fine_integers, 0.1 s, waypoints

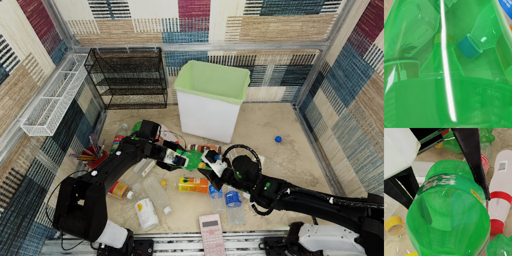R 231 15 207, 54 77 -35, 83 -55 7, 29. L 293 95 162, 11 -76 -64, -78 33 -53, 62. Camera -119 49 868, 63 0 -78, -2 -100 -2
23118,1467,20684,-19452,-11060,-14084,2873,29338,9462,16160,12054,-23269,11595,6156

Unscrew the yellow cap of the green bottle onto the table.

22007,-5516,20684,-21257,-10340,-13417,2198,30354,10446,19160,12496,-23500,11334,5448
